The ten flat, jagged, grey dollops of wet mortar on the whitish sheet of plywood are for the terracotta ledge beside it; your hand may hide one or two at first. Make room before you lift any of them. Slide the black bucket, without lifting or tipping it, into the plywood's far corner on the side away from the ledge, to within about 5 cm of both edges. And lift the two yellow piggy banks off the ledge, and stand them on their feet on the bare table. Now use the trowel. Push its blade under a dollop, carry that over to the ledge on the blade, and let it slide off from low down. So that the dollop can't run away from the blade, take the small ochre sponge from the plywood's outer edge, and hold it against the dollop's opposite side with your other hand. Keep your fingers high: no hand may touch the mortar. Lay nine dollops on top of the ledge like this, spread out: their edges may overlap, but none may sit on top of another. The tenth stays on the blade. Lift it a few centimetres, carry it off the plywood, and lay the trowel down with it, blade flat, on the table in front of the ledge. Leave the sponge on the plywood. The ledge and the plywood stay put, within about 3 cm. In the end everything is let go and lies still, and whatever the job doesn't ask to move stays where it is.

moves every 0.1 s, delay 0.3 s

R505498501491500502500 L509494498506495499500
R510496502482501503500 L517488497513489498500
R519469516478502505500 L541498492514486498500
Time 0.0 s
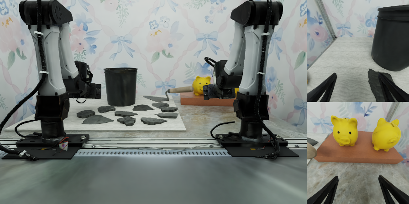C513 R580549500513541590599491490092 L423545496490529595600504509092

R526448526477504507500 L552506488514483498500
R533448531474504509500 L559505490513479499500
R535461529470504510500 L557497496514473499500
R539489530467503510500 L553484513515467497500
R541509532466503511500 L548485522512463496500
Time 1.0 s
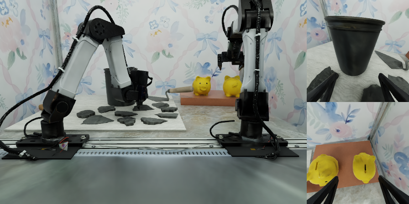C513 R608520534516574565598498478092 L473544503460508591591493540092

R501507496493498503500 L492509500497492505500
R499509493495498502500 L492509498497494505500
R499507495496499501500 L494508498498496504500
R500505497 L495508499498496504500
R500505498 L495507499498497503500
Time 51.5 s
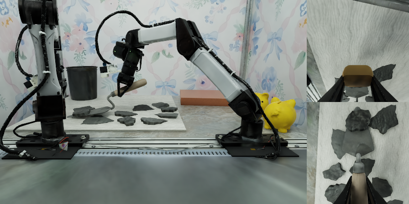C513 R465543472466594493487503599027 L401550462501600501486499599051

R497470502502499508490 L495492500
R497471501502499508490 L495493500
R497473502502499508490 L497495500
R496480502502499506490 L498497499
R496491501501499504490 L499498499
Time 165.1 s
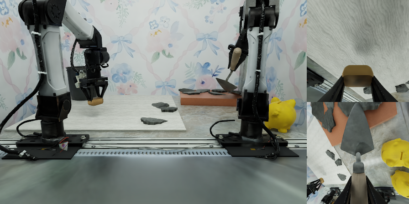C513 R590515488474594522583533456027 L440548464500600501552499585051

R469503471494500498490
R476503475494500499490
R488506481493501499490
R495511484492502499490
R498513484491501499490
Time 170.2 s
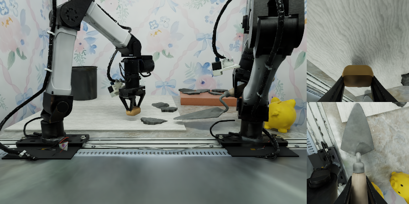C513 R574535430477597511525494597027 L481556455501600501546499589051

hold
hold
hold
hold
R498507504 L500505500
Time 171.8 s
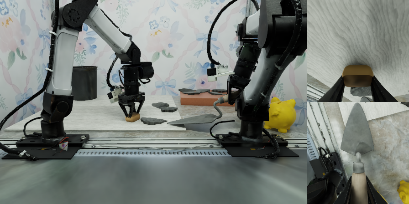C513 R570541430474596508525498597027 L480563455501600501546499589051

R499508506502502497490 L511501496
R497506507502503496490 L508500498
R494505508501503496490 L507500498
R491505509500503496490 L507500498498500497490
R488505510499504496490 L507500498498501497490
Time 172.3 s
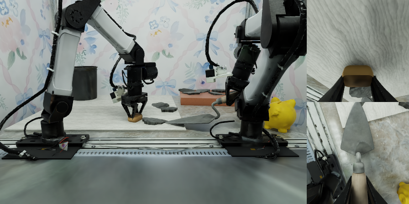C513 R568543431474596510525497597027 L483563454499600502546499589051

R487505511499504496490 L507500498498501498490
R484497515502505497490 L507500498
R483489520506506498490 L506500499
R480482522507506498490 L505499499
R477477525508506499490 L504499499
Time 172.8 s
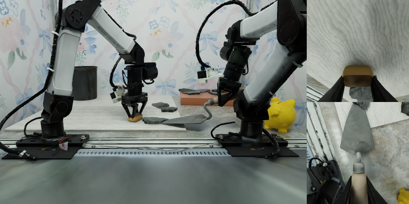C513 R561544433474596507523499597027 L483563454498600502545499589051

R472479527509505500490 L503500499
R468482528510505502490 L502500499
R465485528510505503490 L501498499
R463485529511506504490 L499496498
R462485531511506504490 L499490499501500499490
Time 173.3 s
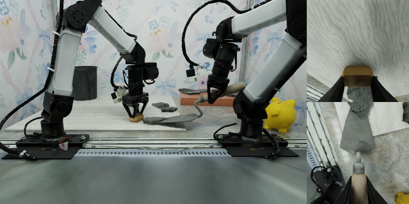C513 R551541435478597504522501598027 L484563454500600501546499589051

R461486531511505505490 L500484500502500498490
R463486532511505505490 L500483500
R464486531512504506490 L500481501
R466487531512503507490 L502482500502500497490
R468489531512503508490 L505482499501501495490
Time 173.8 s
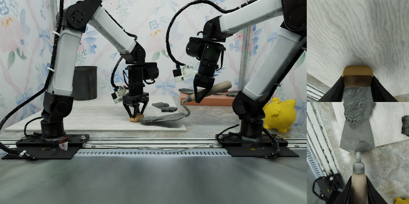C513 R541541436480598503523502597027 L483563454498600501546500589051

R473486527511502508490 L498476502501502494490
R478483524511501507490 L491470505500502493490
R486478519511500512490 L478461509501501495490
R495475513511500516490 L466456512502501498490
R499478509510500517490 L467463508502500501490
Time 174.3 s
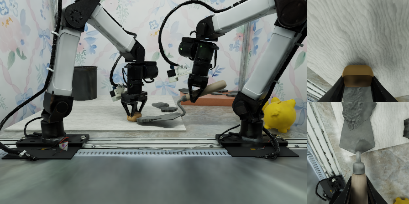C513 R537541437482598502523503597027 L483560453500600500547500588051

R502484506509500516490 L472473504501500503490
R497491506507499511490 L479485499500501505490
R493493508506498508490 L484490498500501504490
R490491510507497507490 L486490499501501504490
R490489512507498507490 L488490500501500503490
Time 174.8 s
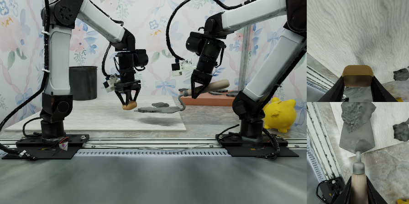C513 R540538436472596506527502596027 L476550457504600500546498589051

R490489512507498507490 L488490501501500503490
R490489512507498507490 L488490501502500503490
R491490512507499506490 L489492501502500503490
R492491510507499505490 L491493501502500502490
R494493508505500504490 L494496502
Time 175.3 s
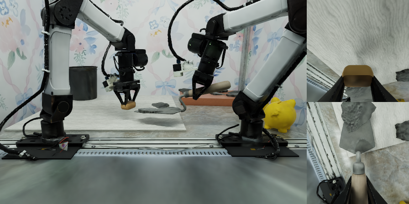C513 R540538436470595506525502597027 L475550456503600499546500589051

R496495505503500502490 L496499502
R498497503 L499500502
R500498501
R500498501
hold
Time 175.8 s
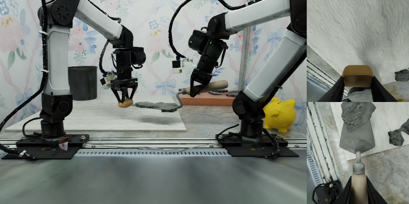C513 R538536439466593511525498597027 L473548456501600500546499589051

hold
hold
hold
hold
hold
hold
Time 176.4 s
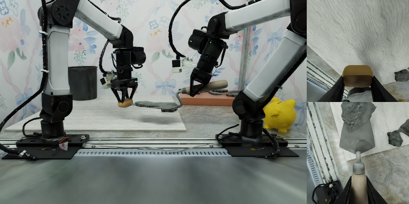C513 R537535439465593512525497597027 L473548456501600501546499589051

hold
R511502497498507498490
R522503495497513495490
R531501494497521495490
R537499494497526494490
R537493499499530495490
R536488504500534496490
R533487507500535496490
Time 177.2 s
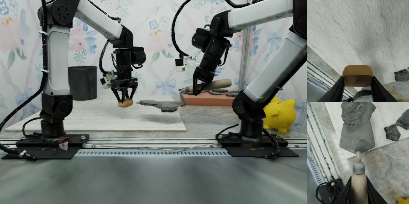C513 R544533439468593517541498591027 L473548456501600501546499589051

R530487511501537496490
R527493515500537495490
R525498518498538493490
R520497528500538495490
R516495537503538497490
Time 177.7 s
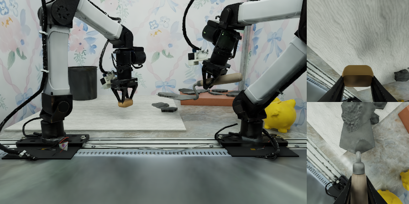C513 R553529441478594526571498571027 L473548456501600501546499589051

R515494542505539498490
R513494546507539499490
R513496551507539500490
R513498554507539500490
R514499559507539499490
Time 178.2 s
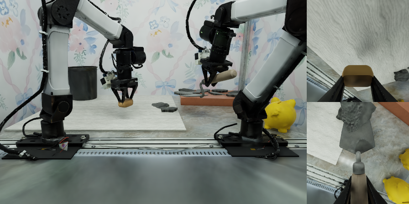C513 R557528450491596527593499535027 L473548457501600501546499589051

R514498563507538499490
R514498565507536499490
R515497566506535498490
R513498553501529500490
R511498539495524503490
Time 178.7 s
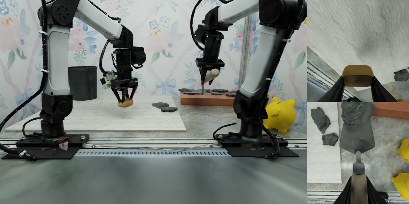C513 R557529469498596527600503493027 L473548457501600501546499589051

R514493523492516508490
R516489512489510512490
R514490504490506512490
R509494500492503511490
R503500495494500506490
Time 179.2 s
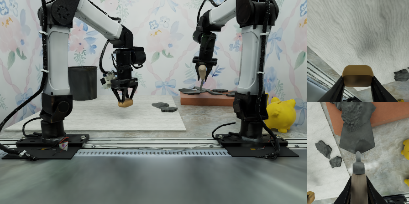C513 R559527487493597523593515466027 L473548457501600501546499589051

R501504492495498502490
R502505493496498499490
R505505495497499497490
R506496495493500503490
R506488494487500510490
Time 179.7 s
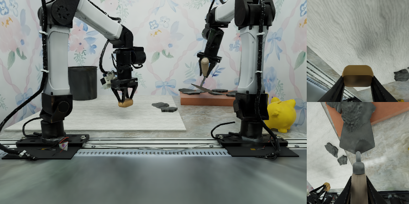C513 R560524488481596519589525462027 L473548457501600501546499589051

R509481500486502514490
R510480503487503516490
R499487493491502511490
R487494484494500506490
R477499475495499502490
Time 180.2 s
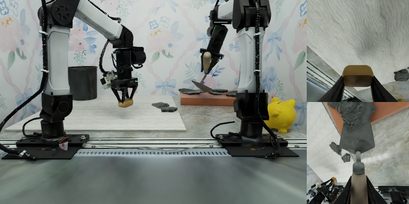C513 R563518493470595513584532456027 L473548457501600501546499589051

R473499473496499499490
R472496473497501499490
R475494476499502498490
R475494476500502496490
R474495474501501494490
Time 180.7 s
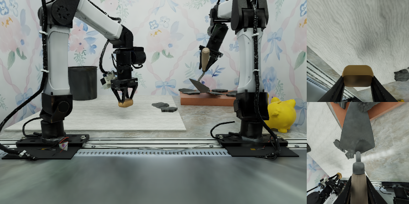C513 R557517489466593509582535455027 L473548457501600501546499589051

R478497476500500493490
R484499479498500494490
R496502486497502494490
R503504490497503494490
R507504492498503494490
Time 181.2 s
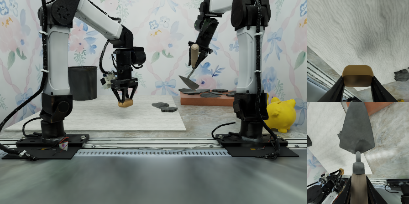C513 R544513483466594511584535459027 L473548457501600501546499589051

R507504492498502495490
R506504491498501495490
R506503491498501496490
R505503491498501496490
R504503492498500497490
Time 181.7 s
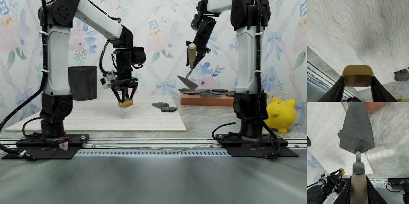C513 R543513482468594511584533457027 L473548457501600501546499589051

R503502493
R502501496
hold
hold
hold
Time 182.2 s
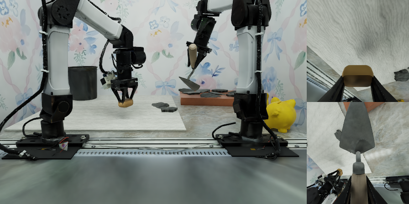C513 R545514480472595510585530456027 L473548457501600501546499589051

hold
R505503493502492498490 L505500506500499500490
R510506485505485496490 L510500512500498501490
R519509471507475492490 L520500522500497501490
R526509465509469490490 L524500527500496501490
R531509465511464489490 L526500530499495501490
R535510469511462489490 L525500529498495502490
